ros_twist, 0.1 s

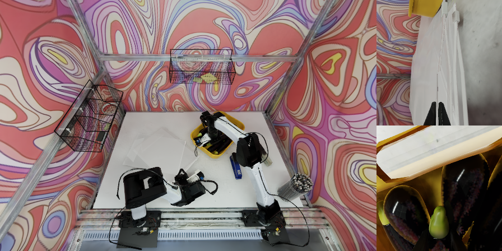R 428 -92 48, 7 -10 -99, 90 43 2, 27. L 232 105 40, 93 13 -34, -29 -30 -91, 1. Camera -137 73 892, 64 -1 -77, -1 -100 0

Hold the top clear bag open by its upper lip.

right_twist: {linear: {x: 0.000, y: 0.000, z: 0.000}, angular: {x: 0.00, y: 0.00, z: 0.00}}
right_gripper: {position: 0.020}
left_twist: {linear: {x: 0.000, y: 0.000, z: 0.000}, angular: {x: 0.00, y: 0.00, z: 0.00}}
left_gripper: {position: 0.001}
